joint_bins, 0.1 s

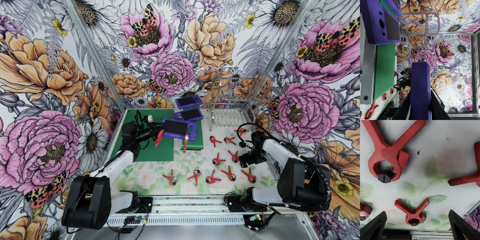R joints -16 84 49 -57 5 -30, 203 -378 55, -8 -8 -99, 25 -97 6, 92. L joints -5 76 36 40 57 -90, 334 135 277, 47 -88 0, -1 0 100, 22. Camera -65 58 796, 65 -1 -76, -1 -100 0

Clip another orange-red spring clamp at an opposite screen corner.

128 128 128 128 128 128 254 128 128 128 128 128 128 0
